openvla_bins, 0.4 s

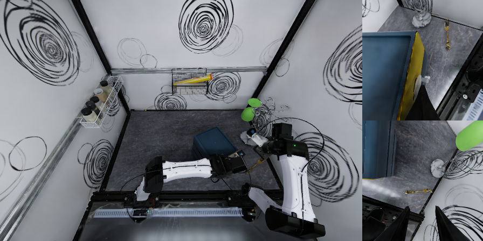R 429 150 693, 12 22 97, 76 -65 5, 50. L 251 238 707, 42 11 90, 58 73 -36, 0. Camera 893, 0 -65 -76

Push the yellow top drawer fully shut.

128 128 128 128 128 128 137 127 127 129 128 128 128 1
